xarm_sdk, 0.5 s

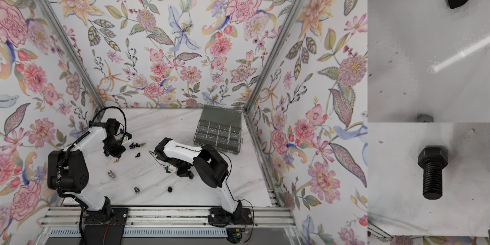R 202 -115 95, -2 -60 -80, 100 -3 -1, 56. L 282 296 100, -5 -1 -100, -52 -86 3, 3. Camera -135 -69 899, 64 0 -77, 0 -100 0
right.set_servo_cartesian([202.1, -114.5, 94.6, -179.5, 36.9, 88.8])
right.set_gripper_position(501)
left.set_servo_cartesian([281.9, 296.2, 100.0, 178.3, 2.0, -31.2])
left.set_gripper_position(23)

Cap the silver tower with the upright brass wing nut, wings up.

right.set_servo_cartesian([200.2, -117.2, 96.5, -178.7, 37.7, 89.2])
right.set_gripper_position(503)
left.set_servo_cartesian([221.1, 336.5, 97.1, 179.7, 0.1, -15.2])
left.set_gripper_position(0)
